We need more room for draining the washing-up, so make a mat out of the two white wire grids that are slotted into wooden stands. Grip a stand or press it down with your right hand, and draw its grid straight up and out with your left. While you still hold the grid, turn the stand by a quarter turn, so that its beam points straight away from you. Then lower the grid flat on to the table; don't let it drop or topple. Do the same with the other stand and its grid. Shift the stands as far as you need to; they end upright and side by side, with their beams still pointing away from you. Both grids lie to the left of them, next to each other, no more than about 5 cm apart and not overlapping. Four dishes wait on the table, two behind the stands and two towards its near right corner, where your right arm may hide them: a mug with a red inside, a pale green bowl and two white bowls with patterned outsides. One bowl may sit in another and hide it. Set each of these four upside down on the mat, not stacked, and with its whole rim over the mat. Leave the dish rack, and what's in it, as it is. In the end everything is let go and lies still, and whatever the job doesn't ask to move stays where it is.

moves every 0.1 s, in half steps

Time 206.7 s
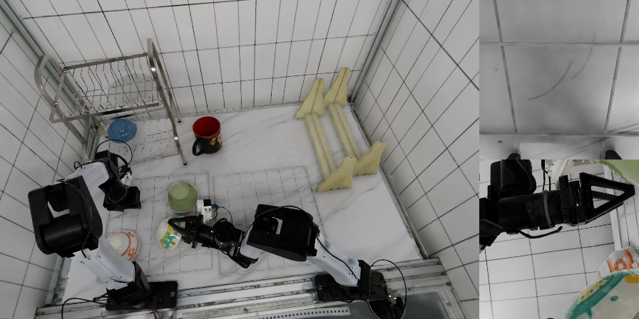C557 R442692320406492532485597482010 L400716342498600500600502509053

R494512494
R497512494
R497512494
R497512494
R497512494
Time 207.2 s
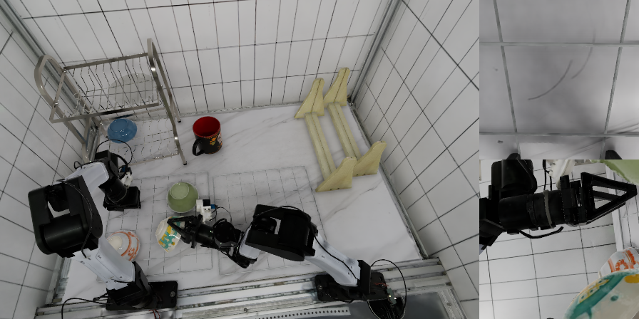C557 R441692320406490532484597483010 L400716342498600500600502509053

R499512495
R499510495
R499510495
R499510495
R499510495
R500510496
R500510496
R500510496
R500510496
R500510496
R500510496
R500510496
R500508496
R500506496
R500506496
R500506496
R499506497
R501506498
R501506498
R501506498
R501506498
R501506498
R501506498
R501512498497500494491
R503520499496498491491
R507526500497498489491
R512530503496500486491
R517534503497500485508
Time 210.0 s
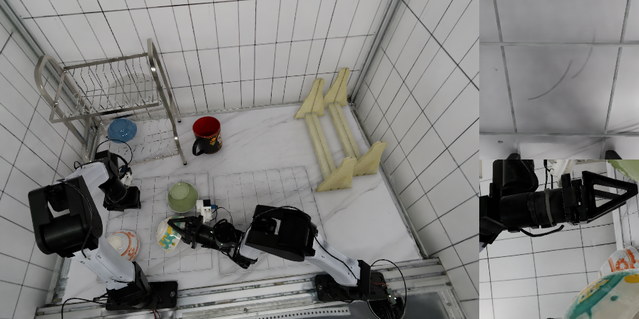C557 R442692320406490532484597484010 L400716342498600500600502509053

R519536504497500482500
R522540506498500480514
R524546507499500478500
R522536510500500479500
R515512518502502485493
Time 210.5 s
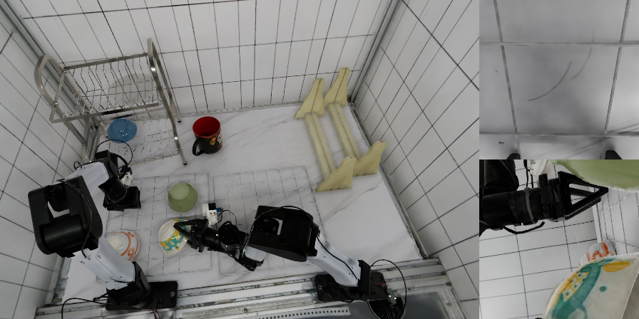C557 R446698318405498530492598482024 L400716342498600500600502508053

R515512518502502480500
R518512517502502476500
R522516518503502471514
R522522518503502467505
R521518519503502467507
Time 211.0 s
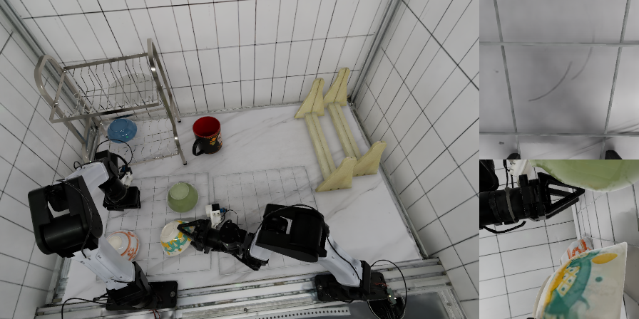C557 R449700316405511529505598481034 L400716342498600500600502508053

R515498522505504471500
R517502522506504469509
R517500522506504469507
R516494523505504471514
R509486524506504474511
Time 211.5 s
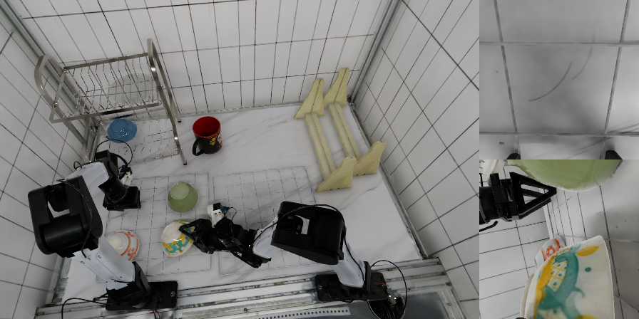C557 R452703315408530526525595480049 L400716342498600500600502508053

R506482526507504476516
R500474528509504480510
R493468528509504480514
R489466526511502481509
R488466525510502483513
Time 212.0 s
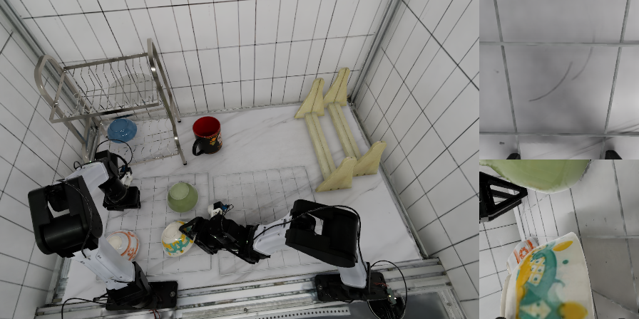C557 R454705315415547524543588480072 L400716342498600500600502508053

R489468523510502483508
R495468520508502482512
R502468517508502482507
R505466515508502486508
R506462513508502493505
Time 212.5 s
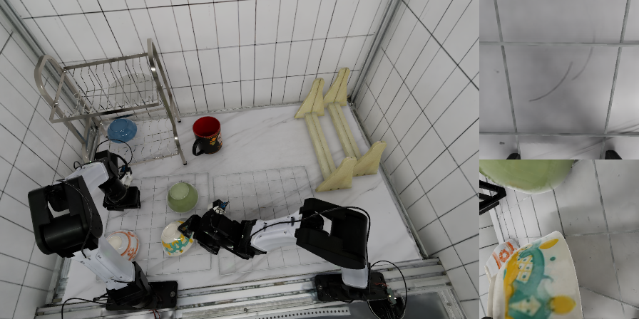C557 R456706314423560522557580479088 L399716342498600500600502508053

R503456515510502499500
R497450517511504504500
R490442524510506510500
R492438530511508513500
R493434535511510513500 L500500500500506500490
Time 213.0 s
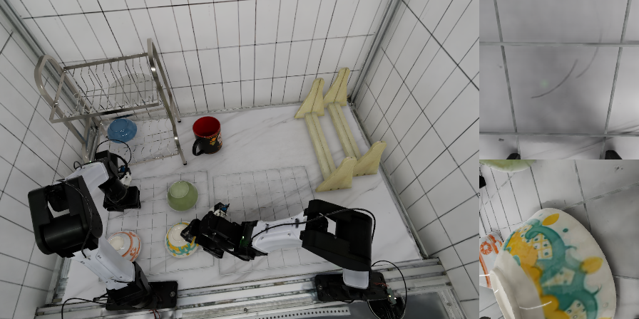C557 R459708311427566519563575480089 L400716342498600499599502512053

R491434539512510516500 L500500500500508500490
R489436540512510516500 L500500500500508500490
R485436542513510517500 L500500500500508500490
R484434544512512519500 L500500500500508500490
R484434544514512520500 L500500500500508500490
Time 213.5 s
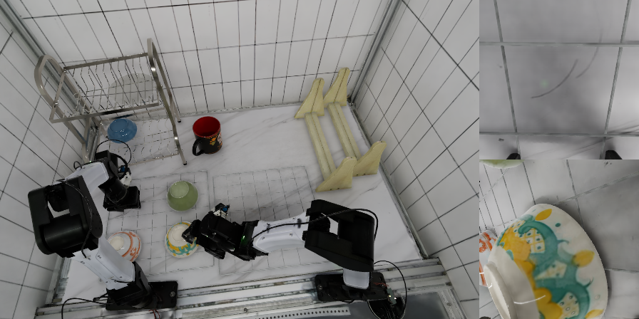C557 R460708310428567518564574480089 L400716342498600499599502512053

R484434544514512520500 L500500500500506500490
R482436543514510520500 L500500500500506500490
R478436538514510520500
R478442534512508519500
R477452524511506518500
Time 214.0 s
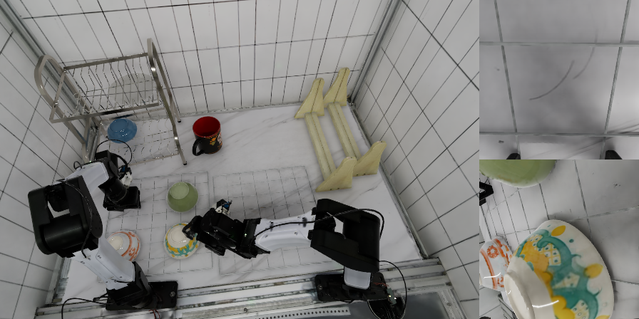C557 R460704313427565522562576480089 L400716342498600500600502509053

R478464515507502516500
R481474510505500512500
R485480505502500508500
R492488502
R496496500
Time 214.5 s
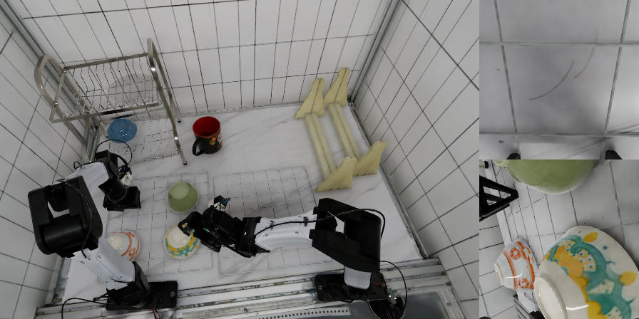C557 R457700315424559525557580482089 L400716342498600500600502509053

R501504498
R502504497
R501504498
R501504498
R501504498
R501504498
R501504498
R501504498
R501504498
R518512492497498489500
R535520488496498479500
R546506488502492476500
R552486491511488477500
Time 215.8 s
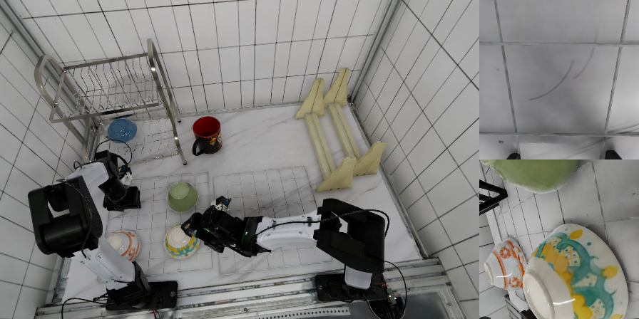C557 R460700314427564524562577483090 L400716342498600500600502509053

R552478498525482480500 L501498494497502498514
R554484506534478481500 L504498489494502499507
R560500512543474479500 L503484490497502498517
R564512517546474476500 L503470490497498498508
R562510517551472476500 L504446489504496498506
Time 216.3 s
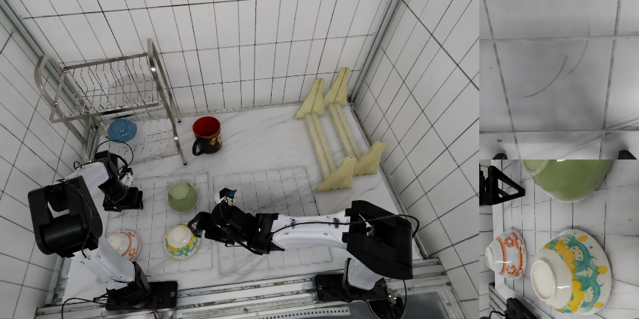C557 R468693316427562528567574508090 L400715341499600498600501505069

R557502517552470479500 L502422492512494500500
R553494517553470480494 L500398496524490502500
R549490519554470483494 L501392494530488504500
R544490516550472485493 L529412503527492502500
R539492516547474486500 L554436511522498499500
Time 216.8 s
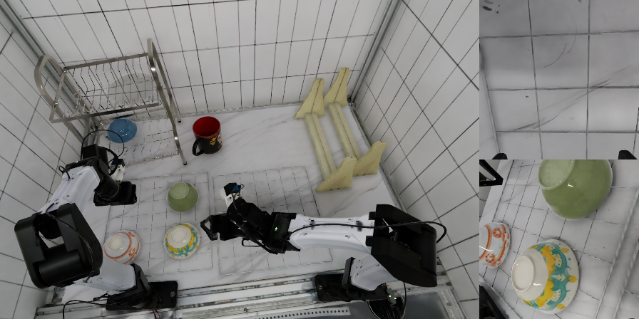C557 R477690319427559534568561540082 L401699342494599515600505504069

R532496512540478486500 L569460517514502496500
R531496511538480487500 L579468523512504495495
R529496510537480489500 L577464526514504496495
R532498509536480491500 L580460530515504497500
R524500507526486492500 L555462525514498499500
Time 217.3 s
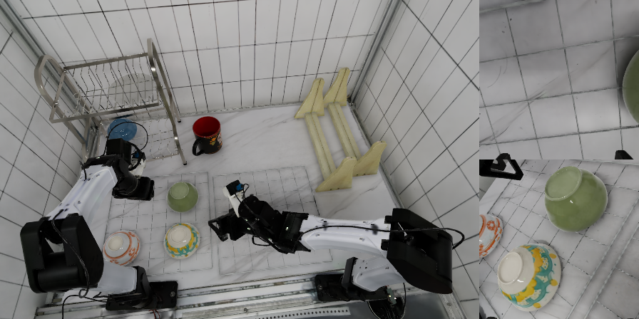C557 R482687322426555538565547560082 L417696345497598520599504491065

R523500504526484492493 L555458529514496499494
R521498503527482493493 L558452539519498499494
R528498504531482490500 L571446548522502499500
R521500500523484492500 L554452543520498498500
R519498499525482493500 L551456544518496497494
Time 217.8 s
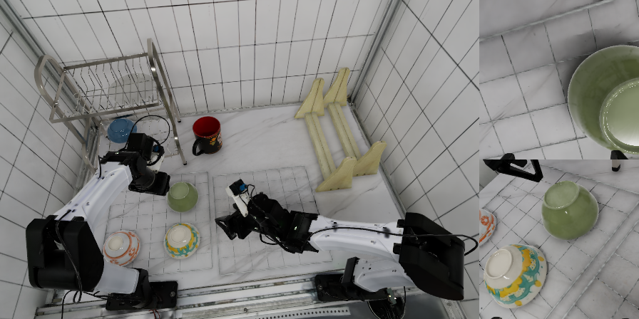C557 R486684324425551541562533571075 L430692350500597526598505481058

R522500499526482492500 L556460547517498498494
R526502499528480491500 L572458551517502498500
R518502497523482492500 L557464545515500497500
R518500497525482493493 L553464547516498496495
R518500497525480493493 L556464551515498495495
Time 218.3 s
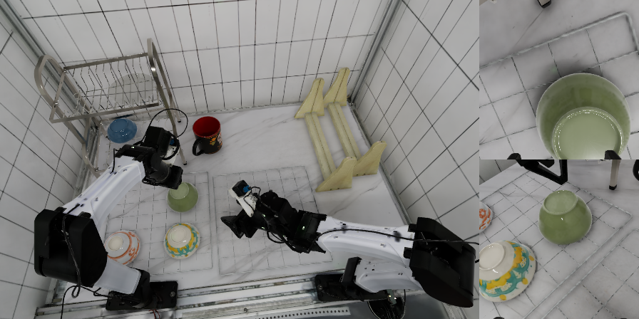C557 R490682325423548542556519580071 L441689355502595531596506473051

R523500497528480491500 L571460560516502496500
R516500496522482494500 L559464550515500495500
R515500495525482493500 L554462555515498495494
R517502494525480493500 L554462559513498494494
R522502494528480491500 L565458570514502492500
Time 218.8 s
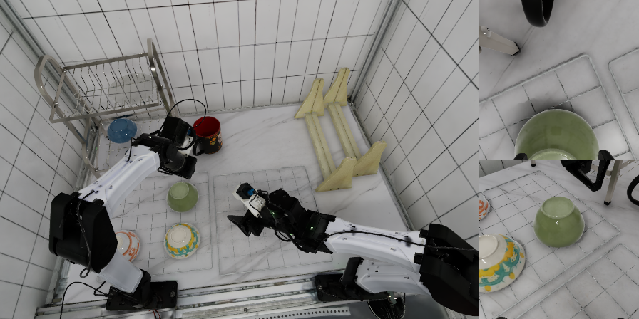C557 R494680326421544543550504587069 L454686364506593535593507465044

R516502493522482494500 L550464552511500493500
R514500492525482493493 L547466555509500492500
R516502493525480493493 L547464562510502490500
R520502493528480491500 L561460575512504488500
R514504492522482494500 L549468554509504489500
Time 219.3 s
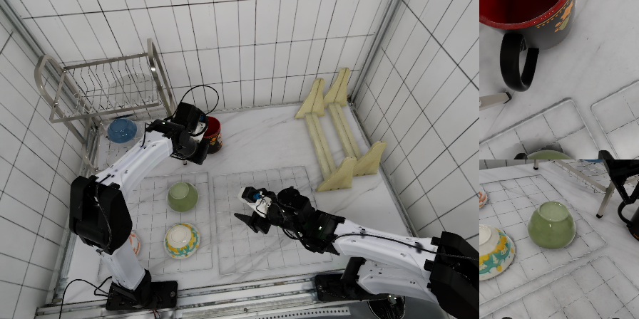C557 R497677327419540544543488590063 L463683376510591540592507461044

R512502491524482495500 L547468555509506489500
R515504490525480493500 L545470561507506488500
R518502492528478491500 L553466580511508485500
R512502491522482494500 L542472559507506488500
R512504488522480494493 L536478558507506488500
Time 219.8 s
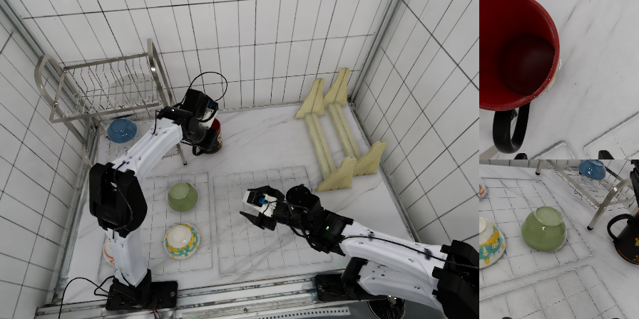C557 R500675328417535544535472589062 L470681388516589543589505455044

R514508487525480493493 L534478564507506488500
R519506488528480491500 L539478585509506484500
R513504486522482494500 L530482564506504485500
R514500487527478493500 L524486562505502487500
R519502488536476491500 L516486567508500486500
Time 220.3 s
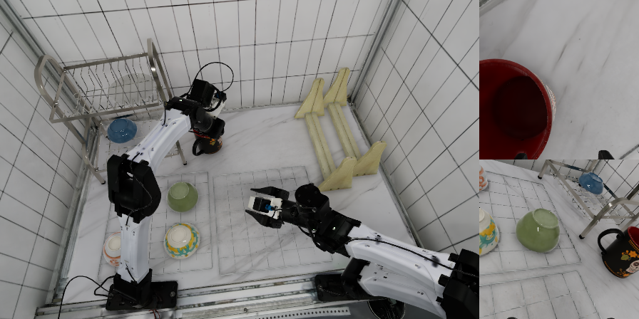C557 R504672329415531543527455585057 L477680401523586546586503450044

R526502487544472488495 L514482559507498488500
R526498483546470488495 L506488534503496490500
R525496480548468489500 L501488510501496491500
R522498478551466488500 L501482505501496491500
R521502475549466487500 L500482507502496492500
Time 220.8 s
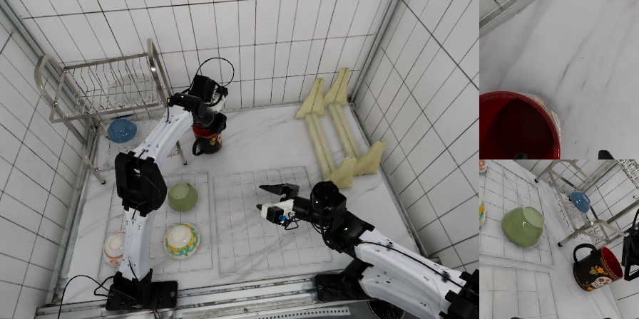C557 R511669330412523541514430570052 L478681406525585547586503449044

R520504474549466487500 L500482507502494492500
R521502473551466488500 L499482506501494494500
R521502473551466488500 L499482506501494494500
R519504472551468488500 L500486504503496495500
R518504469551468488500
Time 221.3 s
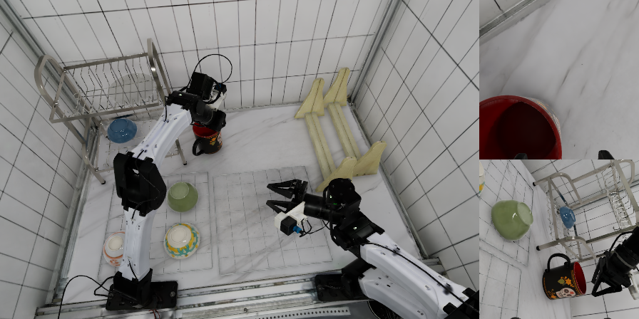C557 R516665329408516536501410544052 L478678407527583548587501450044

R518506469549468487500
R519508472544470488500
R512512472531474490500
R508514475523478492500
R509516477517482494500 L502494501
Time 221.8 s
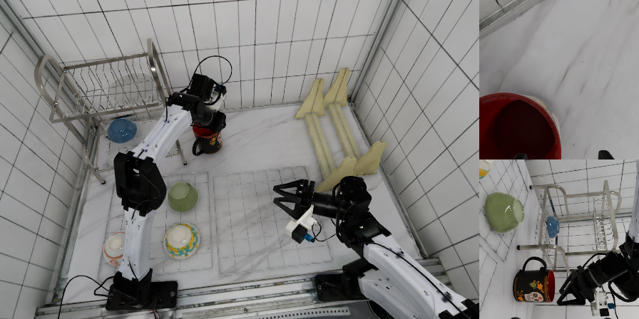C557 R520662328405512530493402517052 L478680406527584547587500451044

R512516484516486493500 L502492501
R511518485510488494500 L502490501
R508518486507488495500 L500492500
R507518488502490497500 L500492500
R503520488499490497500 L500492500
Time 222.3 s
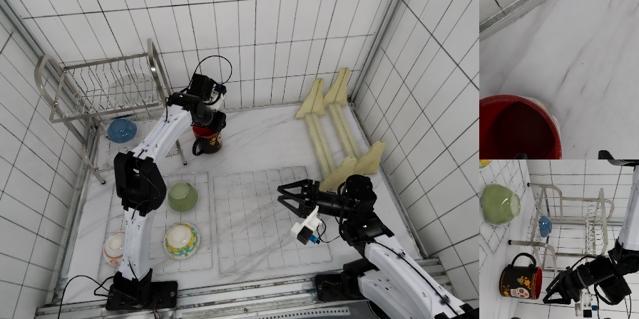C557 R523661328405511529490401505052 L478680407527584548587500451044

R500520488495492497500 L500492500
R498520487492492498500 L500492500
R499520490489494498500 L500492500
R499522490489494498500 L500492500
R498522492489496498500 L500494500
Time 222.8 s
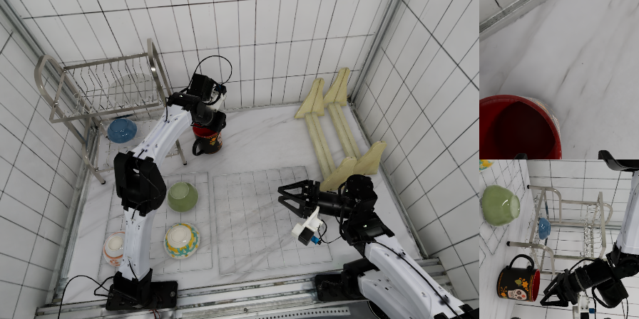C557 R523661327404510527490401503052 L478680407527584548587500451044

R498520492489496498500 L501494498
R499518495491498499500 L500492500
R499514495494498499500 L500494500
R499510497
R498506499
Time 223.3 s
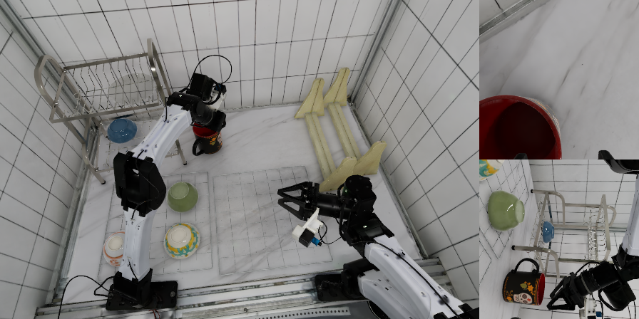C557 R523663326404512525489401506052 L478679407527583548587500451044

hold
hold
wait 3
L501502505503500499500
L503504511505500499500
L500524507503500499500
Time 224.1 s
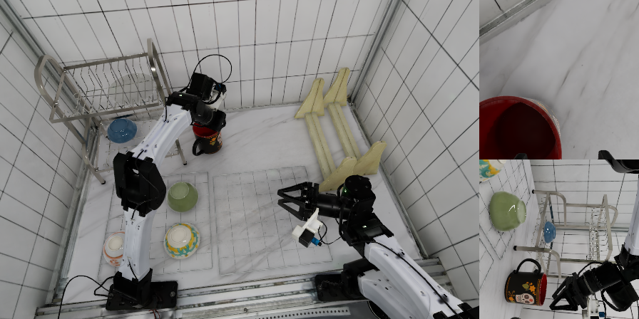C557 R523663326404512525489401507052 L478679407527583549587501451044

L495544504
L492562498496500502500
L490566497494500503500
L492548502495500504500
L494548503495500504500
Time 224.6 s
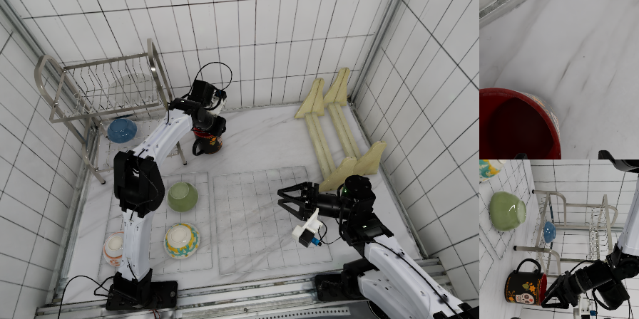C557 R523663326404512525489401506052 L478685406527584547587500451044

L494550503493500505500
L492558502490500506500
L492558502490500506500
L492564502489500507500
L494570503489500507500
L494574503486500508500
L494570503486500508500
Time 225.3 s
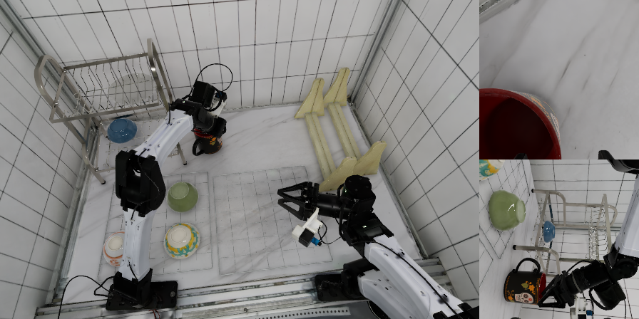C557 R523663326404512526489401506052 L478687406526585546587500451044

L494566503489500507500
L495562501489500507500
L493558500489500507500
L493558500489500507500
L493556500490500506500
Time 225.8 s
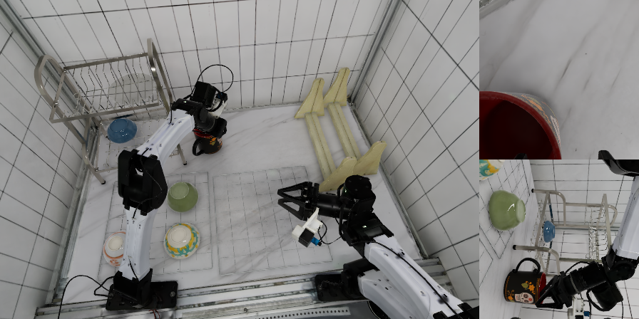C557 R523663326404512526489401506052 L478688406526586545587500451044

L493556500492500507500
L493554500492500507500
L493550500492500507500
L494534499495500504500
L496514500
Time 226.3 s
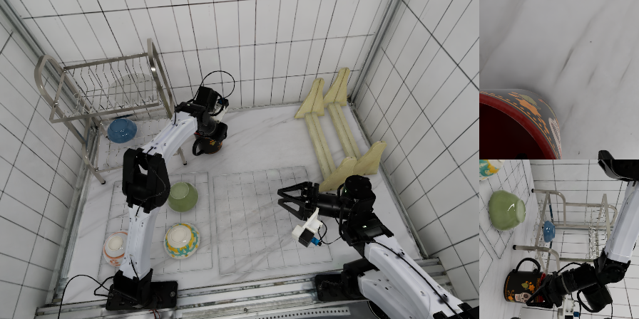C557 R523663326404512526489401506052 L478695406524588541587500450044

L496500500
hold
L498496499
L500492500
L501490498
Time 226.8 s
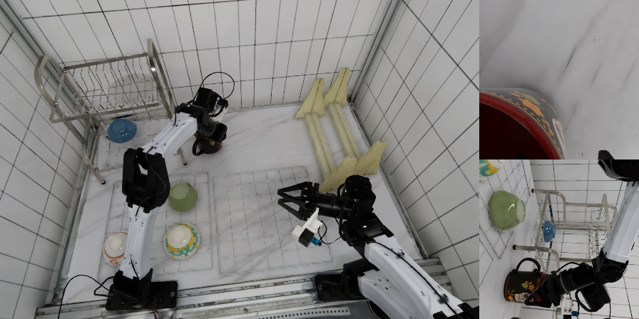C557 R523663326404512526489401506052 L477697406523588541587500450044

L501490498
L501490498
L501490498
L501490498
L501490498
L501490498500500500460
L501490498500500500460
